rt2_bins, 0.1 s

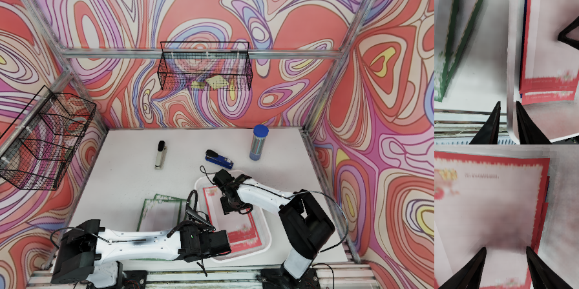R 261 -127 34, 18 -7 -98, 24 -97 11, 65. L 105 -4 70, 31 -11 -95, 25 -95 19, 25. Camera -99 -41 883, 64 -1 -77, -1 -100 0

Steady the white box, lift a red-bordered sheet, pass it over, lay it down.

0 128 128 128 128 128 128 70 128 128 128 128 128 128 191
